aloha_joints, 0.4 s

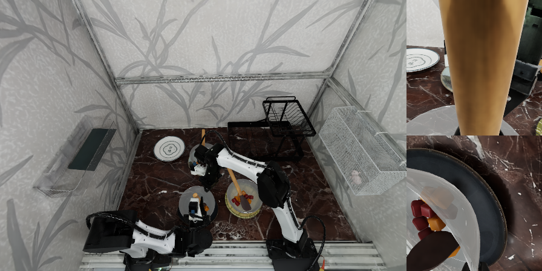R joints 47 124 107 -73 -21 -3, 243 41 91, -26 24 -94, 72 -60 -35, 6. L joints -89 80 18 38 -83 -29, 169 76 152, 99 -11 -5, -10 -99 10, 17. Camera -132 36 904, 67 1 -75, -3 -100 -4
[-1.558, 1.393, 0.317, 0.663, -1.441, -0.513, 0.18, 0.819, 2.168, 1.867, -1.275, -0.358, -0.048, 0.07]

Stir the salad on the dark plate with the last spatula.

[-1.727, 1.274, 0.240, 0.573, -1.441, -0.308, 0.00, 0.820, 2.165, 1.864, -1.273, -0.344, -0.050, 0.02]
